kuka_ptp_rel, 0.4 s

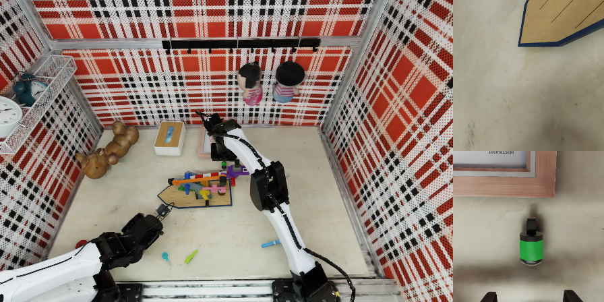R joints 29 147 143 -72 6 28, 489 -56 81, 26 2 -96, 0 -100 -3, 44. L joints -50 53 18 -23 -41 6, 219 216 83, 76 12 -64, -40 -69 -61, 43. Camera -133 -64 879, 64 0 -77, -1 -100 -1

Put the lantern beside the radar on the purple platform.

R: PTP_REL {A1 0.03, A2 -0.15, A3 -0.16, A4 0.17, A5 0.07, A6 0.03}
R: GRIP(44.0)
L: PTP_REL {A1 0.10, A2 0.02, A3 0.06, A4 -0.14, A5 0.31, A6 -0.11}
L: GRIP(42.4)
